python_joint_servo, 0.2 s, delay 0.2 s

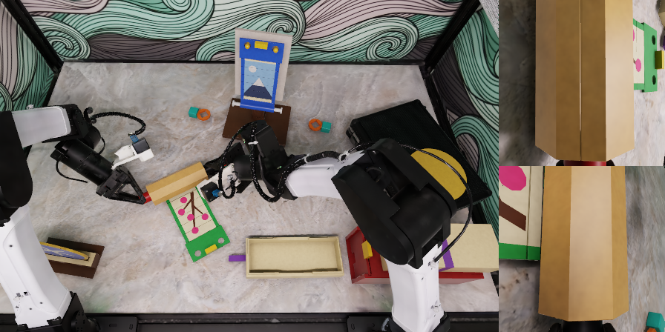R joints 38 124 66 19 -28 -84, 361 77 34, 25 79 -56, 57 34 74, 24. L joints 9 127 79 -77 39 70, 286 240 33, -33 -69 -64, -61 -36 71, 24. Camera 11 -5 708, 47 -1 -88, 0 -100 1
right.servo_j([0.668, 2.160, 1.144, 0.337, -0.490, -1.460])
right.gripper.move(0.024)
left.servo_j([0.154, 2.216, 1.385, -1.337, 0.673, 1.218])
left.gripper.move(0.024)

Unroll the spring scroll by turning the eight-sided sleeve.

right.servo_j([0.669, 2.175, 1.160, 0.341, -0.482, -1.454])
right.gripper.move(0.000)
left.servo_j([0.153, 2.216, 1.384, -1.331, 0.675, 1.216])
left.gripper.move(0.000)
